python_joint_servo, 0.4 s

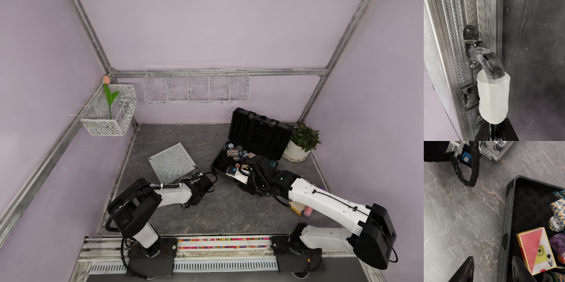R joints 44 70 49 -30 -4 -28, 237 -70 159, 41 48 -77, 89 -38 24, 38. L joints -46 92 39 -26 -49 14, 268 207 46, 61 44 -66, -55 -36 -75, 14. Camera -118 56 879, 63 -1 -78, -2 -100 0
right.servo_j([0.761, 1.219, 0.861, -0.529, -0.068, -0.492])
right.gripper.move(0.038)
left.servo_j([-0.803, 1.608, 0.674, -0.460, -0.851, 0.247])
left.gripper.move(0.014)

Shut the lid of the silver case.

right.gripper.move(0.039)
left.servo_j([-0.828, 1.638, 0.643, -0.399, -0.904, 0.218])
left.gripper.move(0.000)
